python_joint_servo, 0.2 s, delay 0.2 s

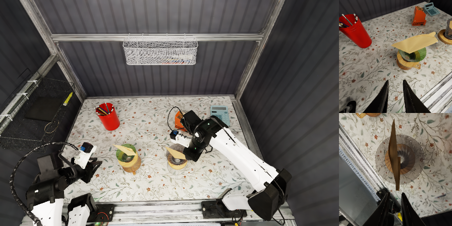R joints 35 77 78 -83 -9 -20, 181 -148 206, 3 20 -98, 83 -55 -9, 23. L joints 19 28 43 -67 36 36, 167 257 202, 66 -39 -64, -51 -86 0, 28. Camera -127 -57 884, 63 -1 -77, -3 -100 -1
right.servo_j([0.615, 1.345, 1.360, -1.447, -0.150, -0.346])
right.gripper.move(0.023)
left.servo_j([0.339, 0.494, 0.746, -1.163, 0.626, 0.636])
left.gripper.move(0.028)

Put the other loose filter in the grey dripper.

right.servo_j([0.620, 1.213, 1.305, -1.484, -0.146, -0.336])
right.gripper.move(0.024)
